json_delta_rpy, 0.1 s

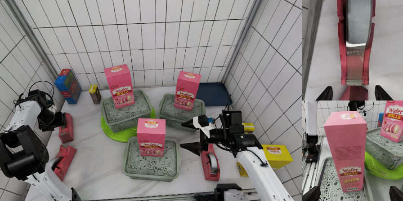R 207 -151 254, 23 95 -21, 97 -24 -2, 92. L 371 459 117, 17 6 -98, 31 -95 -1, 56. Camera -94 -15 818, 66 -2 -75, -6 -100 -2

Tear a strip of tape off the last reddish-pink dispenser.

{"left": {"position": {"x": -0.1, "y": 0.0, "z": -2.9}, "grip": 0.60}}
